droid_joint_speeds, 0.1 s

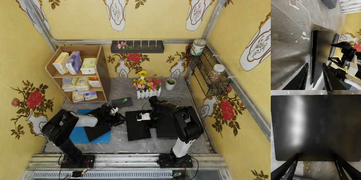R joints 20 98 54 -40 -25 -76, 254 -138 28, -7 43 -90, 99 14 -1, 88. L joints -32 98 36 14 34 -58, 265 33 34, 18 -76 -62, 16 -60 78, 35. Camera -136 -64 882, 64 1 -77, 0 -100 -1

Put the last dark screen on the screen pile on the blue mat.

[0.00, 0.00, 0.00, 0.00, 0.00, 0.00, 0.00, -0.08, -0.03, 0.00, -0.03, -0.02, 0.00, 0.61]
